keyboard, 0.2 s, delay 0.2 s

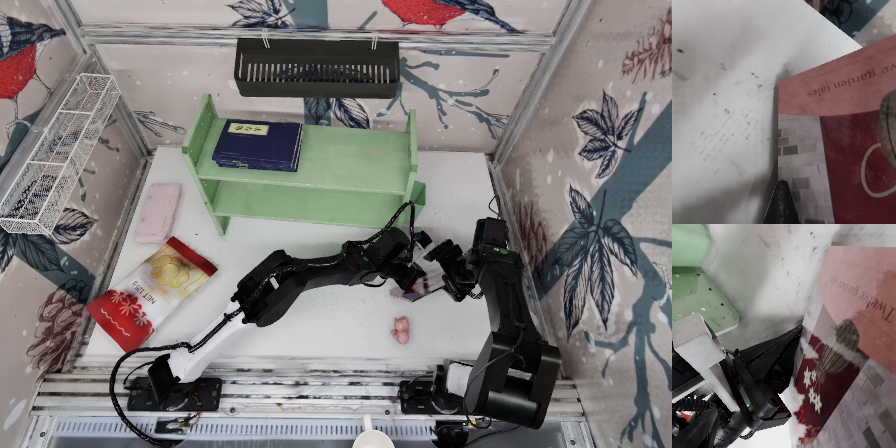R 262 865 430, -32 87 38, 53 50 -68, 82. L 251 964 468, 81 58 9, 37 -39 -84, 0. Camera 978, 1 84 55, 100 -2 0

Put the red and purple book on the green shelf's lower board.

R> f1
